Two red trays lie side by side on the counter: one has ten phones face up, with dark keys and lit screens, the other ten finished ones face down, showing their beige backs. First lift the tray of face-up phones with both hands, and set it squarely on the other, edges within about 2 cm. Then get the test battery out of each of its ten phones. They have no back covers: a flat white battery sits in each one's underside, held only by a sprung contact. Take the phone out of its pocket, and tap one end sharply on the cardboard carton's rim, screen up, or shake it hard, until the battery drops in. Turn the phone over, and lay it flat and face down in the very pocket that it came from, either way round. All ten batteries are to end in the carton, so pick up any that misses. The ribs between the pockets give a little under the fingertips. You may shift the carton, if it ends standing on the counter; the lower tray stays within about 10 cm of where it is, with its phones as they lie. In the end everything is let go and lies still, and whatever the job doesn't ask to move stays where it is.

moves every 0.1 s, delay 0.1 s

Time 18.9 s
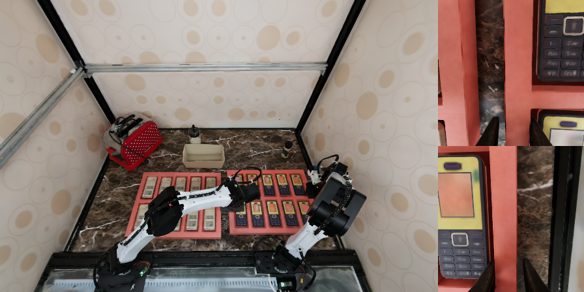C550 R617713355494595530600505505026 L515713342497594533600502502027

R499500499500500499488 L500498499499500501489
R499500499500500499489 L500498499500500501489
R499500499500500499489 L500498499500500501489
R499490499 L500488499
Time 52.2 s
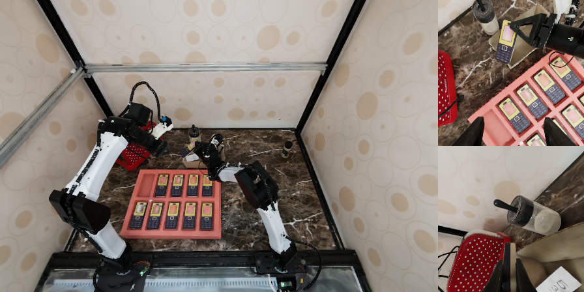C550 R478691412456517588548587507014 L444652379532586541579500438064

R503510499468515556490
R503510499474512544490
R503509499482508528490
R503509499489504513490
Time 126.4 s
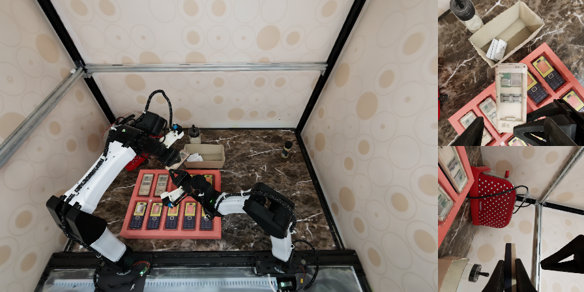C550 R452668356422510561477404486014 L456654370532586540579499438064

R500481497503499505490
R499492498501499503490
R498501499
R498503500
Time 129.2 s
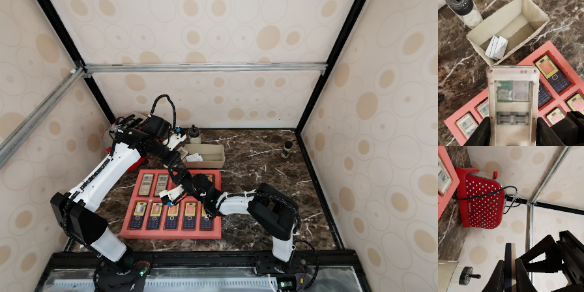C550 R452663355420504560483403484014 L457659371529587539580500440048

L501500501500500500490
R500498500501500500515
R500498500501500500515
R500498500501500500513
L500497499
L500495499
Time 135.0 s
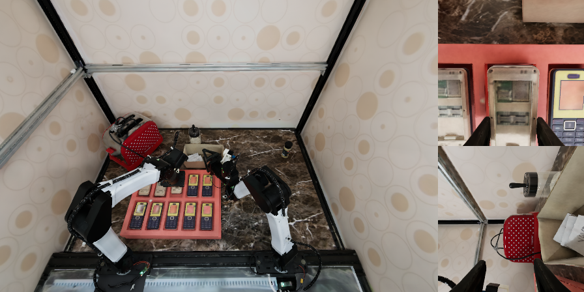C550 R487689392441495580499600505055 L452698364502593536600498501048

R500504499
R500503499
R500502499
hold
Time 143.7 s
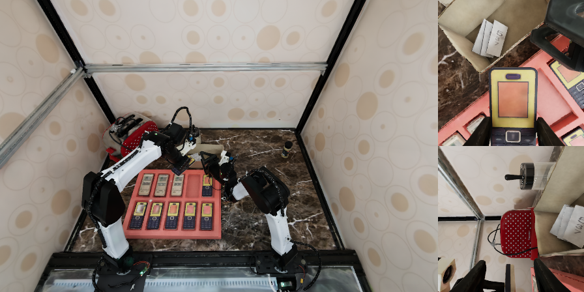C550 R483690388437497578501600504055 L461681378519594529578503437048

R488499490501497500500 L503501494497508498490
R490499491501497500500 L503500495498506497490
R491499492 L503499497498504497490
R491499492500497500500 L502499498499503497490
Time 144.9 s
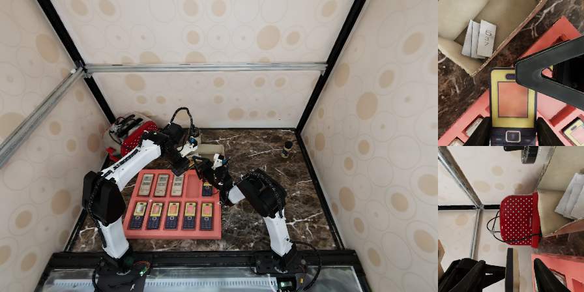C550 R476690382432497573500600505055 L462681377523594524572500430048

R498500498
R498499498
R498500498
R498499498
R499499499
hold
R500497500
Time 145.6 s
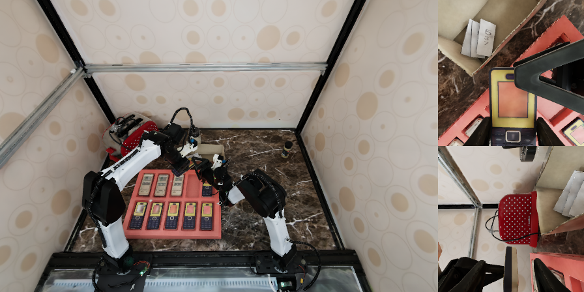C550 R475691382432498573501600504055 L462682376523594524572500430048

R500497500
R500497500 L500498501
R500496500
R500496500
R500498498499500503488
R500500496497500504488
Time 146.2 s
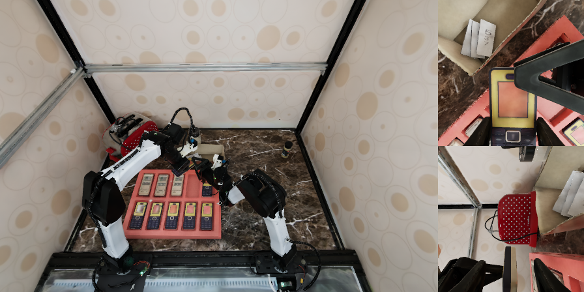C550 R475691382432498573502600504053 L462682377523594524572500430048

R500500496497500504478
R500498497498500504484
R500496499499500504492
R500495500499500503500
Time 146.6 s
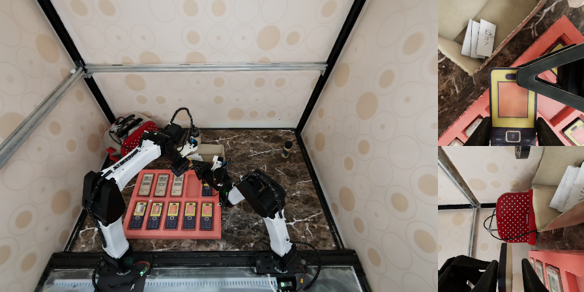C550 R475692380431500572501600502028 L462682377523594524572500430048

R500495500500500503500
R501495500500500503500
R501495500
R501496500
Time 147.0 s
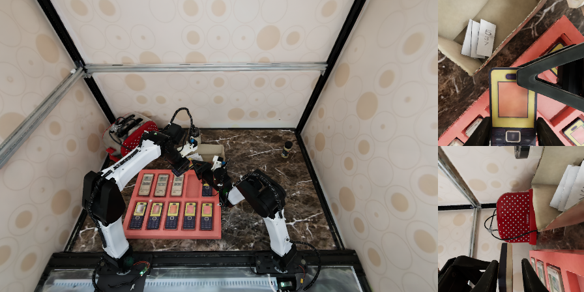C550 R475692380431499572500600501028 L462682377523594524572500430048

R501497500500500501471
R501498501501500501471
R500500501500500500488
R501501501500500500487
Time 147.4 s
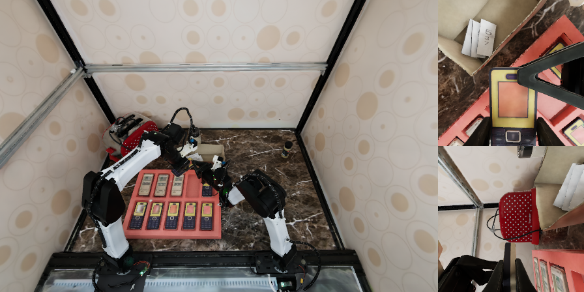C550 R475691380431498572498600501014 L462681376523594524572500430048

R501501501500500500487
L500499501500499500517
L500499500500500500517
L500499501500500500512
L500500500
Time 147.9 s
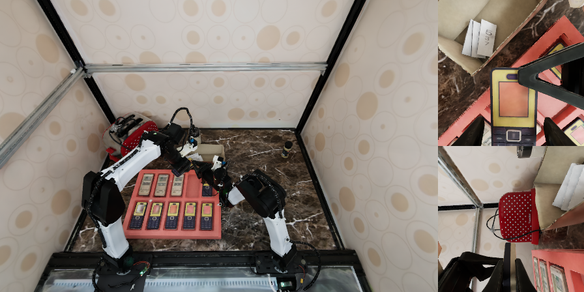C550 R475691380431498572498600501014 L462681377523594524572500430063

hold
hold
L500486499
L500471499
L500465499
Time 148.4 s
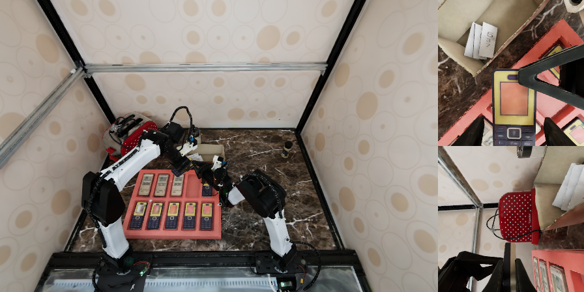C550 R475691380431498572498600501014 L463678377524593526572501430064

L487472496499498500500
L475484493497497499500
L474495491496497500500
R501500512497504500490 L474485493499497497500
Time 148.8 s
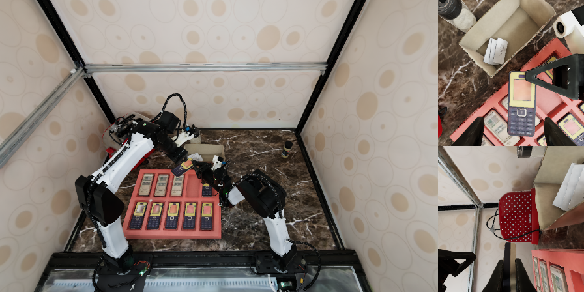C550 R475691380431498572498600501014 L459665380526591532575503434064

R503500523495507499490 L477479493502499495500
R503500525494508499490 L483483493501500495500
R505501532493511498490 L480481495502500495500
R508506535491512497490 L480479496502501494500
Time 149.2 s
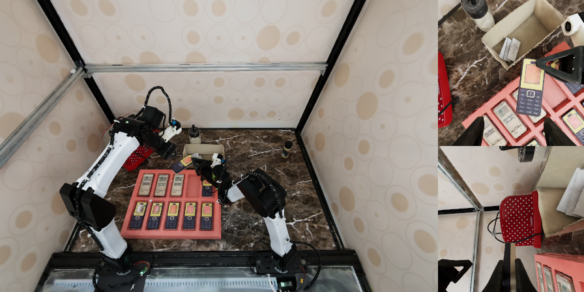C550 R474689384433499574497600499014 L449657380527588539579503439064

R507508531491511497490 L484483497502501495500
R508512535490512496490 L492489496501502496500
R509518538488514495490 L503497494499504498500
R507518530489511495490 L507503494498505499500
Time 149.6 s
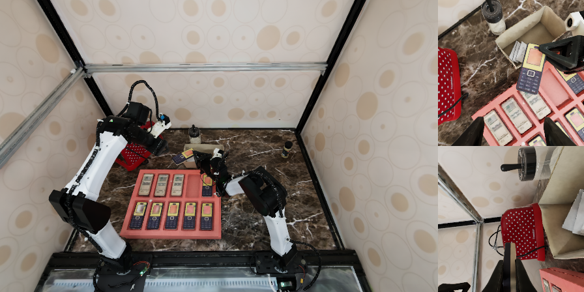C550 R475688393440503580497600494014 L442651380529585544582502442064

R509519529490511496490 L507505495498505499500
R509519526490511496490 L506505496498504499500
R508518528491511496490 L506505496497504499500
R507515521492509497490 L505505496497503500500
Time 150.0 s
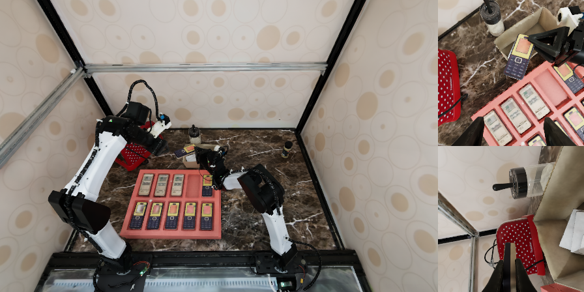C550 R476690400447511584498599486014 L443650380530585543581501441064

R507513518493508497490 L504505497498503500500
R507512517494507497490 L503504498
R506512517494507497490 L502504500
R507511516495507497490 L501504500
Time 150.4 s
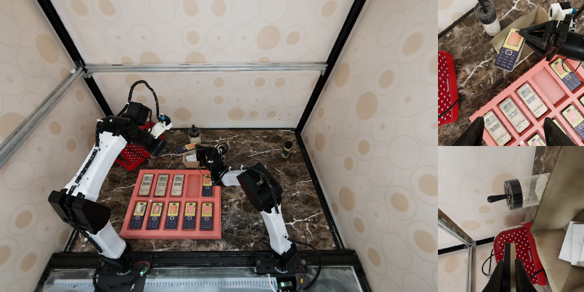C550 R477692405452516586499598482014 L444651379532585542579500439064

R507511515495507497490 L500504500
R506510515496506498490 L500504500
R506510515496506498490 L500504500
R506509513496506498490 L500503501
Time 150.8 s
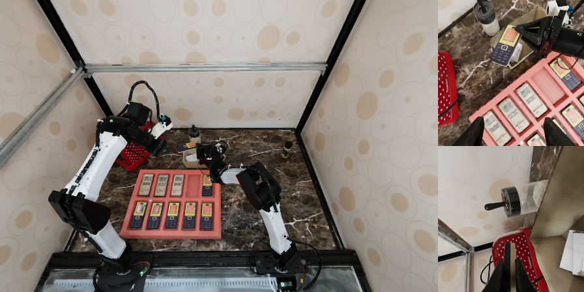C550 R477693408455518587499598479014 L444651379532585541579500439064

R506508510497505498490 L500502501
R505506507497504498490
R504506506498503498490
R504505506498503498490
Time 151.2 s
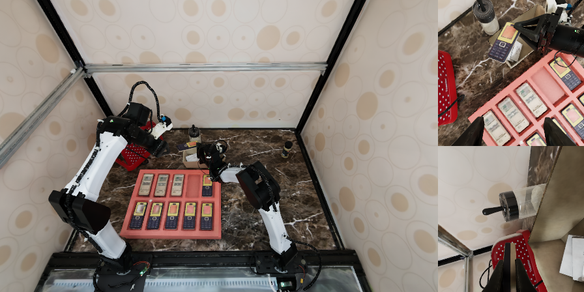C550 R478694409457520588499597477014 L444651379532585541579500438064

R504504506509498478490
R503503505520492457490
R503503503529487440490
R502503502533484431490
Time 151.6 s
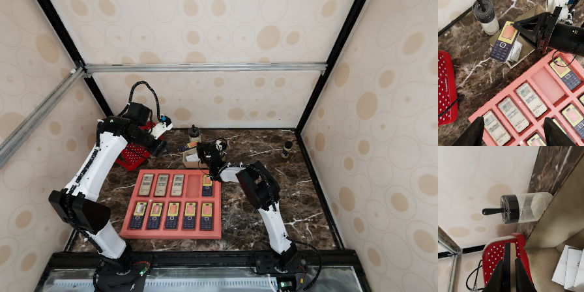C550 R479694410458521588519597487014 L444651379532586541579500438064

R501502502515493468490
R501502502496503507490
R504509501478511537490
R504508501470516555490
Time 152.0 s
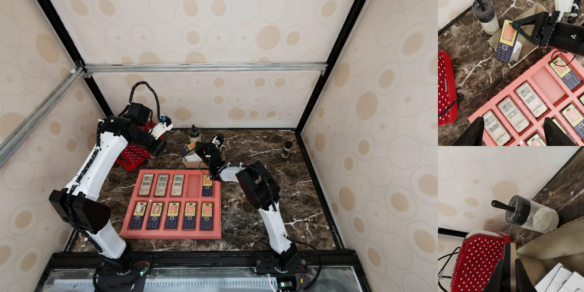C550 R479692411456519588543590502014 L444652379532586541579500438064

R503507500486507523490
R502506500505498487490
R502505500520490456490
R502505500529485439490
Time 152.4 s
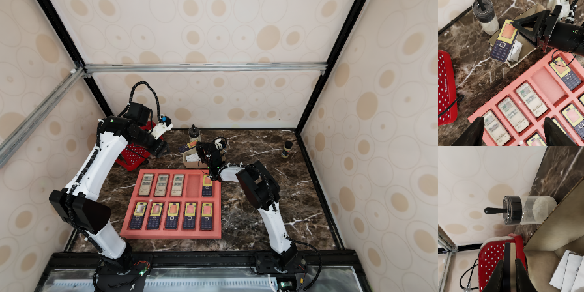C550 R479693411458520588524596490014 L444652379532586541579500438064

R502505500513494472490
R502505500494503509490
R504510500477511538490
R504509500469515556490
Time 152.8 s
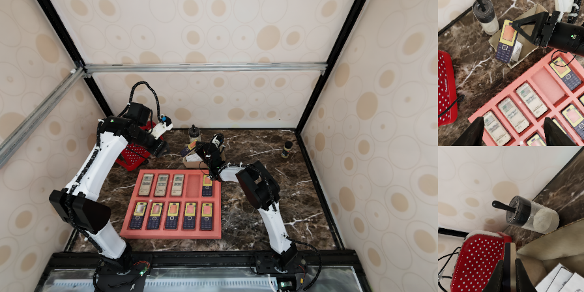C550 R479692411456518588543590502014 L444652379532586541579500438064

R503508500486507523490
R502507500505498487490
R502507499520490455490
R502506499529486439490
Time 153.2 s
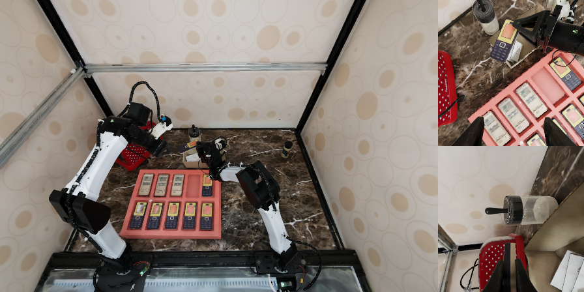C550 R479693411458520588524597490014 L444652379532586541579500438064

R501506499512494471490
R501506499494503509490
R504510499477511538490
R503509500469515556490
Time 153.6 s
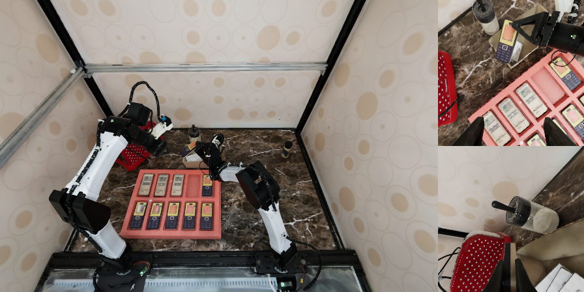C550 R479692411457518588543590502014 L444652379532586541579500438064

R503508500486507523490
R503507500505498487490
R502506500520490455490
R502506499528486439490
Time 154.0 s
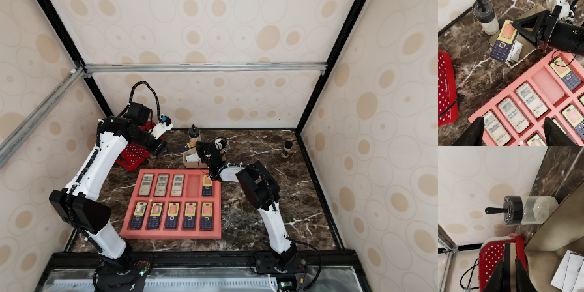C550 R479693411458520588524596490014 L444652379532586541579500438064

R502506499512494472490
R502506499494503509490
R504510500478511538490
R504509500470515556490
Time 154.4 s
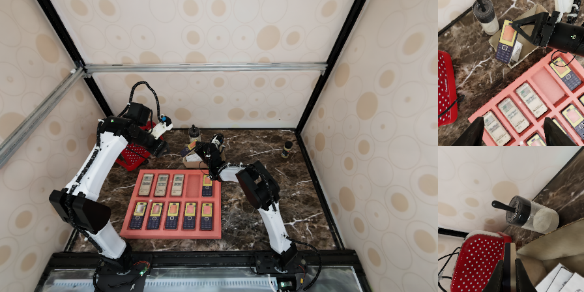C550 R479692411456518588543590502014 L444652379532586541579500438064

R503508500486507523490
R503508499504498487490
R503508499520490455490
R502507499528486438490
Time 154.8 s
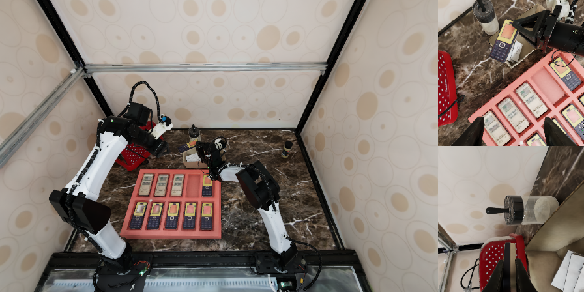C550 R479692411458519589524597491014 L444652379532586541579500438064

R502507499512494471490
R502507499494503509490
R504510499477511539490
R504510499469515556490
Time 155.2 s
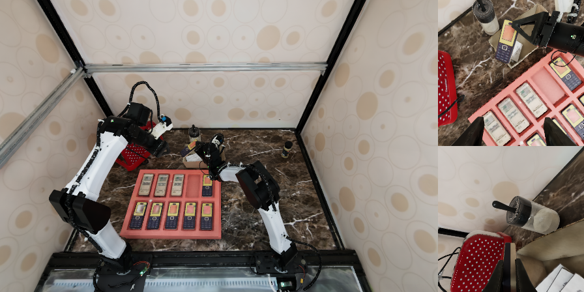C550 R479691412456518588543590503014 L444652379532586541579500438064

R504509499475512544490
R503509499484508528490
R503508499491505513490
R503508499494503506490
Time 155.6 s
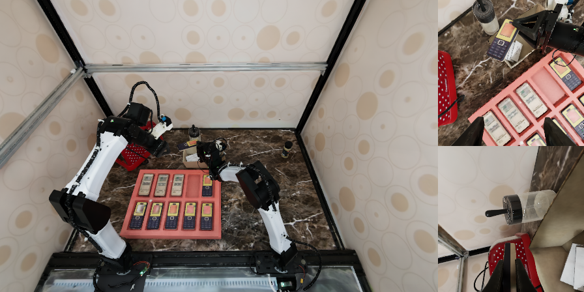C550 R478693411458520589504598480014 L444652379532586541579500438064

R503508499496502502490
R502508499
R502507499
R502506499
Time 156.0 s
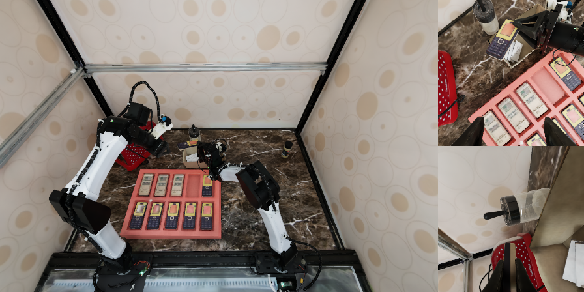C550 R478693411459521589499597477014 L444652379532586541579500438064

R501505499
R501505499
R501504499
R500503499
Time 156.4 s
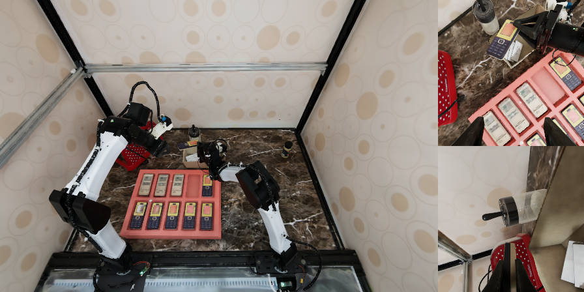C550 R478694410460522589499597476014 L444652379532586541579500438064

hold
hold
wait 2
R500499500511494479490
R500499500521489458490
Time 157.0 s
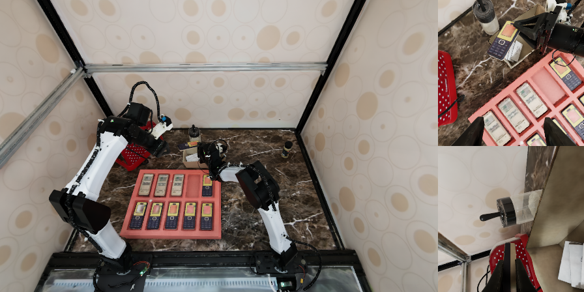C550 R479695410460522589501597476014 L444652379532586541579500438064

R500499500529484442490
R500499500533482433490
R500499500515492470490
R500501500496502508490
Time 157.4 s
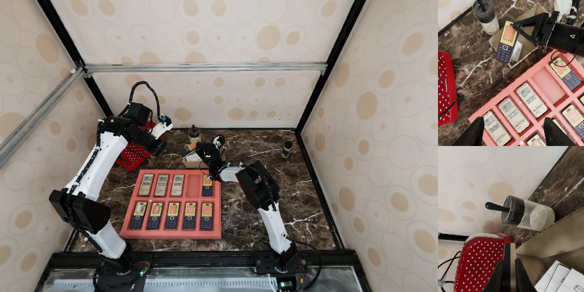C550 R479692411457518588545589504014 L444652379532586541579500438064

R504509500477511538490
R504507500469515556490
R502504500486507525490
R501502500505497489490
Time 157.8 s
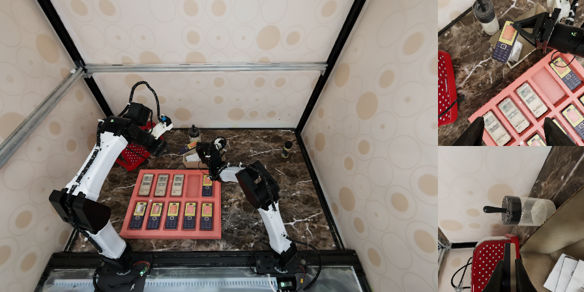C550 R479694411459520589522597488014 L444652379532586541579500438064

R501501500520489458490
R501500500528485441490
R501500500512493474490
R502502500494503510490
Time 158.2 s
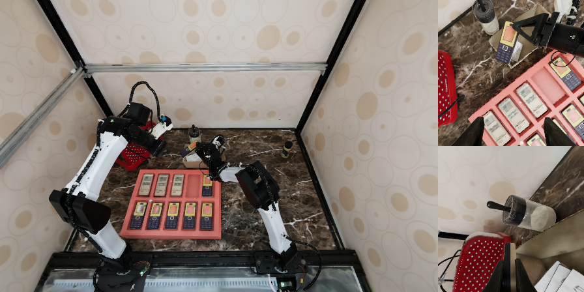C550 R479692411456518588546589505014 L444652379532586541579500438064

R505509501476511538490
R505507501468515556490
R502504500486507525490
R501502500505498489490
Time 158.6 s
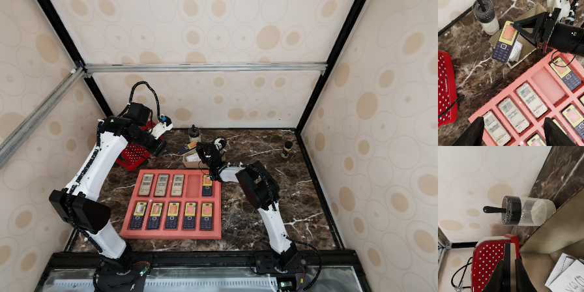C550 R479694411458520589522597488014 L444652379532586541579500438064

R501501500520490458490
R500501500528485441490
R500501499512493474490
R500502499494503510490
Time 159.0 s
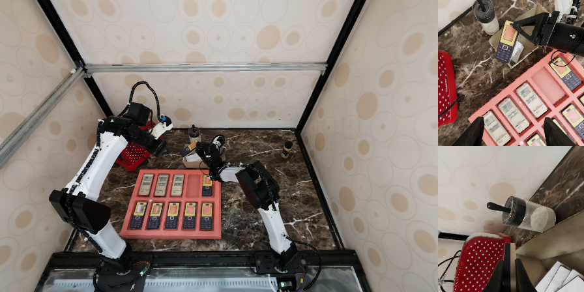C550 R480692412457517588546589505014 L444652379532586541579500438064

R504509500476511538490
R504507500468515556490
R502504500475512546490
R502502500484508530490
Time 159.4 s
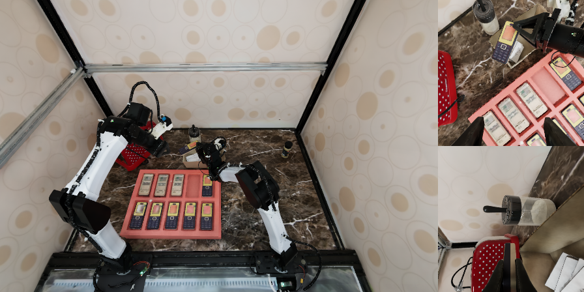C550 R479694411459521589520597487014 L444652379532586541579500438064

R501500500492504516490
R501500500495502509490
R501500500497501505490
R501500500498501503490
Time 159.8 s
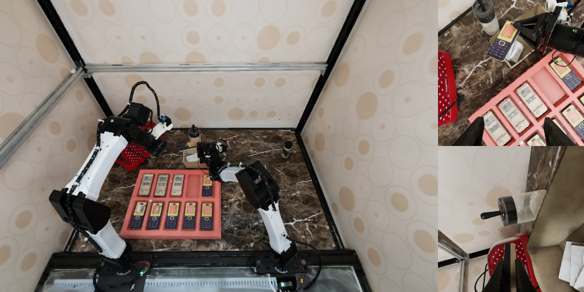C550 R478694410459522589502597477014 L444652379532586541579500438064

hold
hold
hold
hold
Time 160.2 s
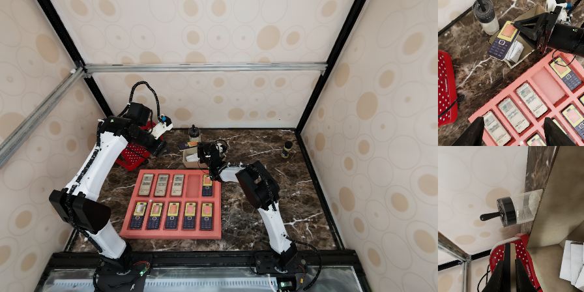C550 R479695410460522589499597475014 L444652379532586541579500438064

R495489490504498497490
R491478480507496495490
R487466472510495493490
R486457477511495495490
